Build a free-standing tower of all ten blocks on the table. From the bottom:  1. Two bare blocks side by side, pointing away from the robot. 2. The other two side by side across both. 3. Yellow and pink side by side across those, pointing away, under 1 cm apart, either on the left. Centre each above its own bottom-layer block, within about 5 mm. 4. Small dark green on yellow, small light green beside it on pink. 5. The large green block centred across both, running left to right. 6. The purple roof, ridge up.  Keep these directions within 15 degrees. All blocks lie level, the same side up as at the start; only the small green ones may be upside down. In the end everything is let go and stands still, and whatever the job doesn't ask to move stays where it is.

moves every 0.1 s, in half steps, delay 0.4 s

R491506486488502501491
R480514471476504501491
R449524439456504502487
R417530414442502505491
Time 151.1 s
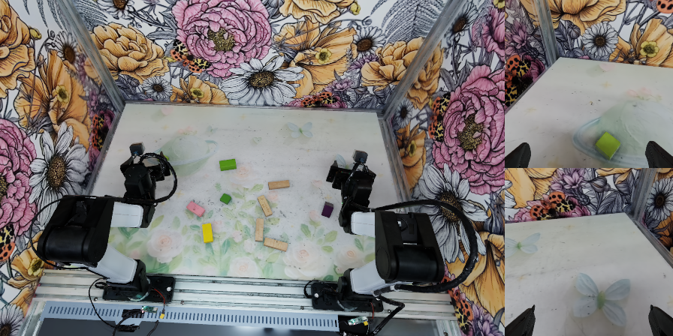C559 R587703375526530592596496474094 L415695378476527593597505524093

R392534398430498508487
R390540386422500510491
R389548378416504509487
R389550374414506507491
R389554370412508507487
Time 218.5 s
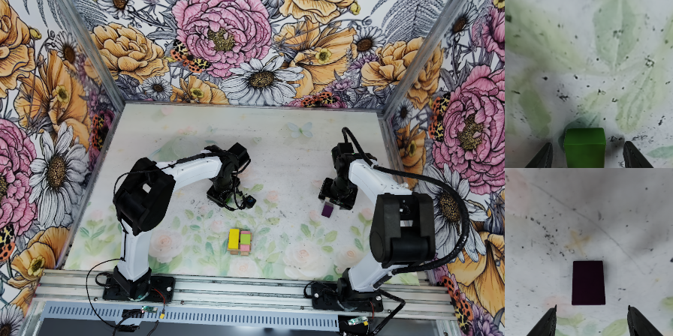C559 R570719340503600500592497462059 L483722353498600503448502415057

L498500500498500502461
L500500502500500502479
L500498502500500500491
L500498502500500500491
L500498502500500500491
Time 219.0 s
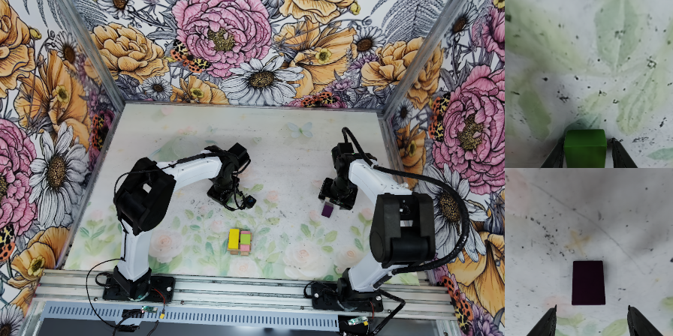C559 R570719340503600500592497462059 L483722353498600503448501415034

L500470502
L500440500502500498490
L500412498
L500392492506498496490
L508392465508488494490
L517400439510476491490
L526426392506460494490
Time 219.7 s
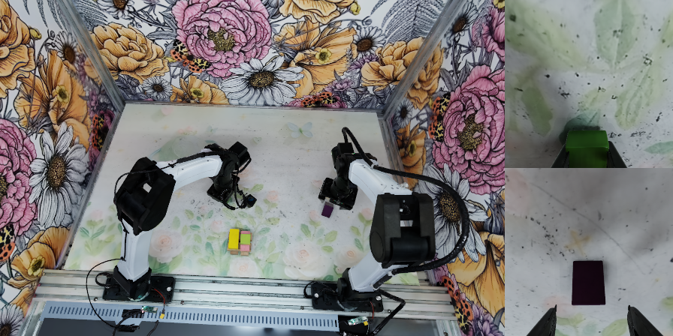C559 R570719340503600500592497462059 L483720353497600502448500415028

L528454354502450494490
L525476340498440496490
L524480350500434494490
L524482387504438492490
L519486413503446490490
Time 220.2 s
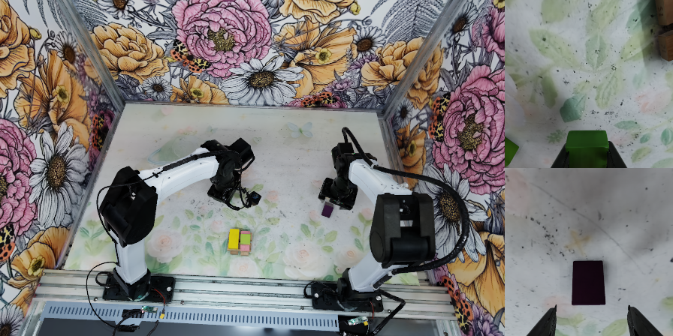C559 R570719340503600500592497462059 L486706344499600506458504410028

L511500451504460492490
L507512478504472494490
L502516494502482496490
L500518498502490498490
L500512498
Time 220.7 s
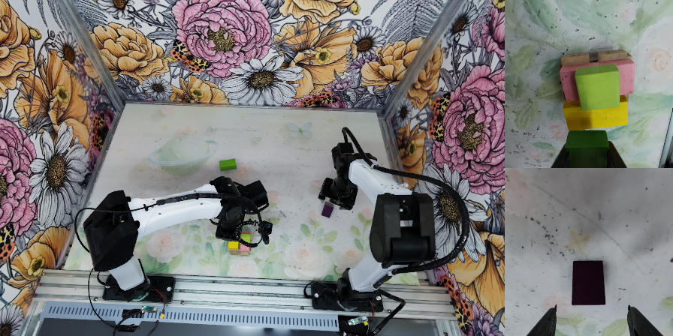C559 R570719340503600500592497462059 L490706317496600503484502401028

L502510498
L502506500
hold
hold
hold
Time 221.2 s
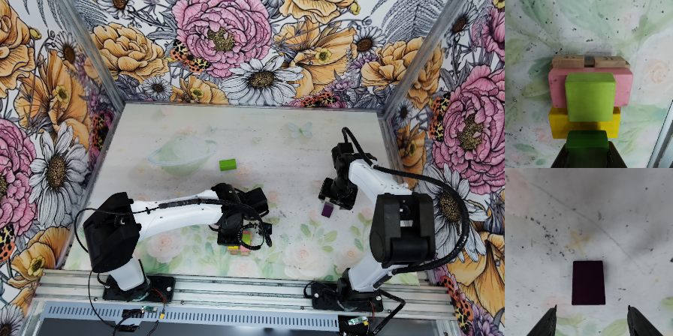C559 R570719340503600500592497462059 L490709315495600502494502400028

hold
hold
hold
L502496498
L500496498
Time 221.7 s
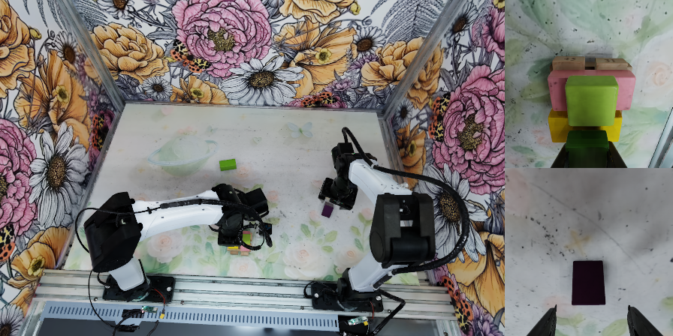C559 R570719340503600500592497462059 L490709315495600502495502400028

L500494498
L500494500
L500494500
L500494500
L504498500
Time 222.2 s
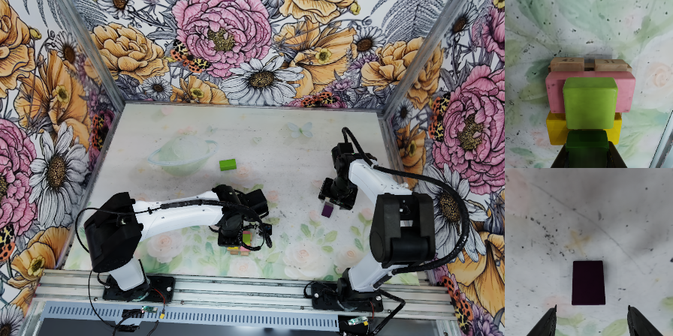C559 R570719340503600500592497462059 L490710315495600502495502400028

L506502500
L508506498
L508508498
L506508500
L504508500
L502508502
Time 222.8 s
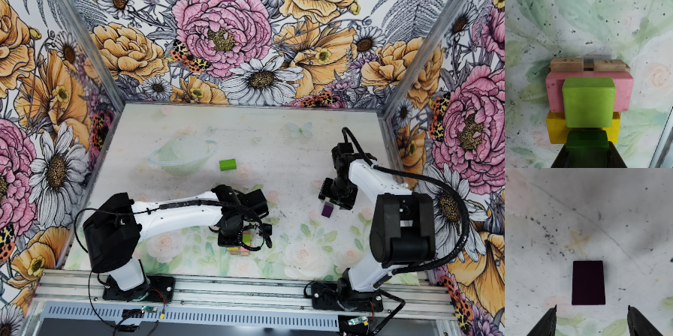C559 R570719340503600500592497462059 L490710315496600503495502400028

L500508502
L500508500
L500508500
L500508500
L500506500
L500506500
L498506500
L498506500
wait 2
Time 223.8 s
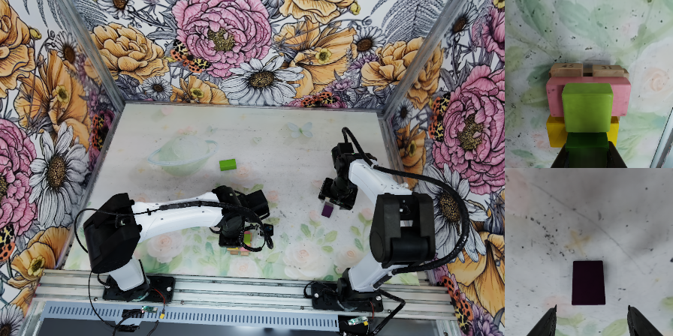C559 R570719340503600500592497462059 L491710314497600503495503400028

hold
L498510498498502504490
L496520498496502508490
L498504500498502502517
L504482502502502494517
L502486502502502496513
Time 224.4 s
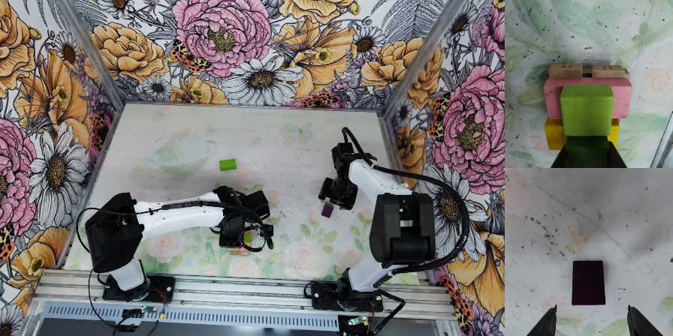C559 R570719340503600500592497462059 L491710314496600503495503400028

L502490502
L500472500
L498456500
L498434502
L502412506502500494500
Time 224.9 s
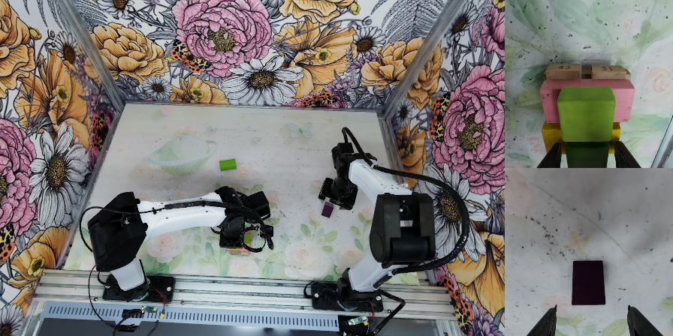C559 R570719340503600500592497462059 L491711314495600502495502400044

L506416534503498490500
L501434556503496490500
L489462595499494490500
L485480623498494492500
L488490643497494490507
L492494649497496488507
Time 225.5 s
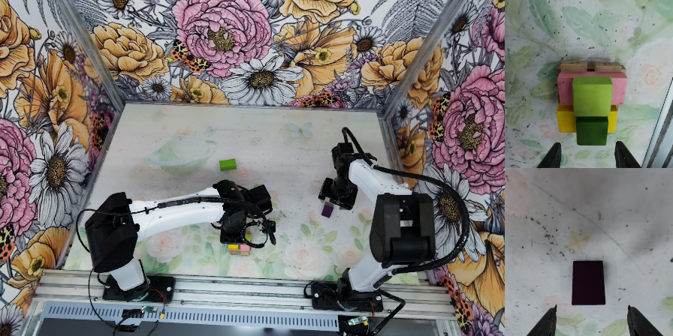C559 R570719340503600500592497462059 L492704316496600503496503400044

L494498647499498484506
L496498646499500482500
L494510643499500482505
L492518643499500482500
L491522633499498484500
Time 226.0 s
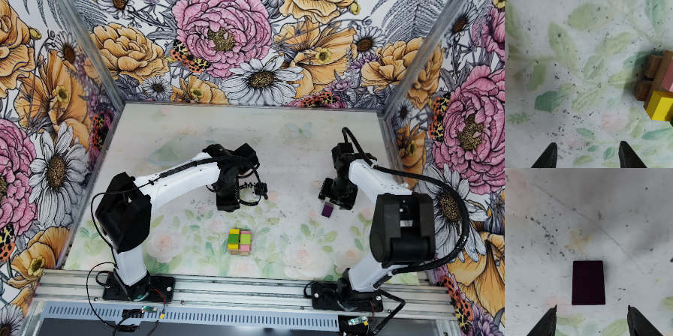C559 R570719340503600500592497462059 L487703344499600503508503400051

L493520627499498484500
L500512600501500486500
L502506580501502488500
L504498544499504490500
L507492524500506492500
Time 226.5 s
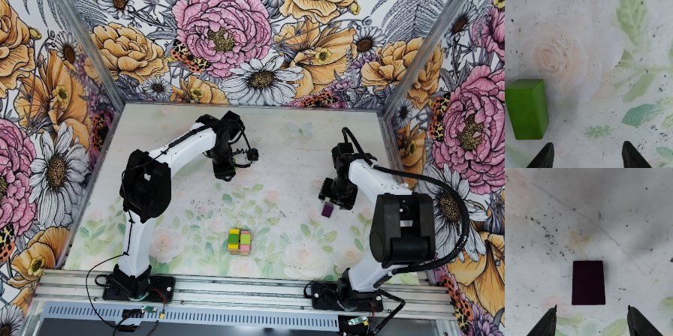C559 R570719340503600500592497462059 L483709375506600503516502401055

L506492502498506494500
L504494496498504494500
L504492498498504494500
L504494498498504494500
L502492498498504494500
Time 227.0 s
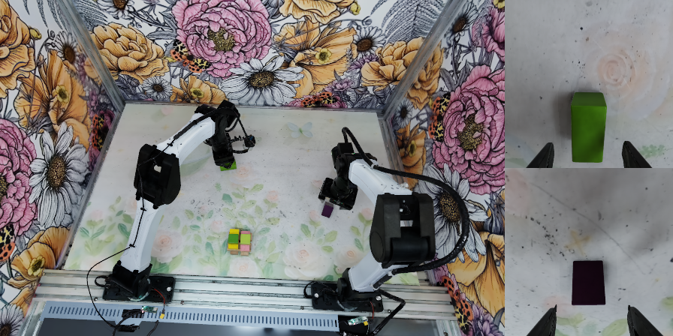C559 R570719340503600500592497462059 L483713388510599504518503402055

L502492498498504494500
L502492498498504494500
L502494498498504494500
L502494500
L500494500
L502494500
L502494502
L502494502
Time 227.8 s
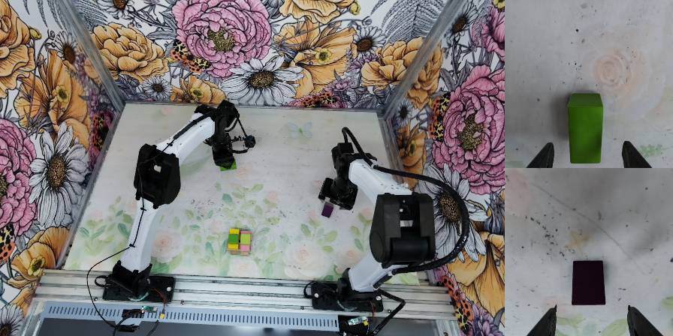C559 R570719340503600500592497462059 L483713387511599503517501401055

L502494504
L502494504
L502496504
hold
hold
hold
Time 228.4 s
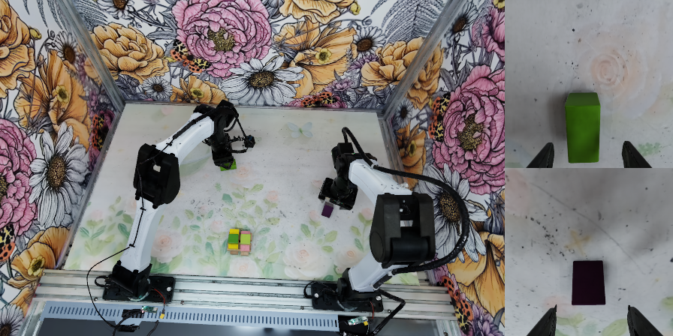C559 R570719340503600500592497462059 L483713387512599502516500401055

L502504504
L502508508504500500500
L503522510
L503538512
L500548506
L496556498
L494552494496502504500
L494542494
L496532498
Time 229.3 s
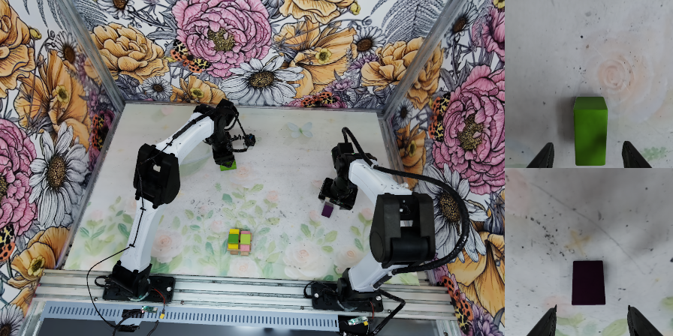C559 R570719340503600500592497462059 L484713389514599505516502401055

L496526496
L494524496
L494524494
L494524494
L494524494
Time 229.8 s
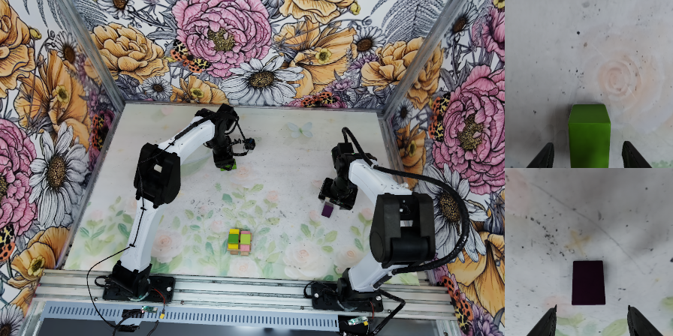C559 R570719340503600500592497462059 L484718388513599504516502401055

L494520496
L496514498
L496508500
L498502500
hold
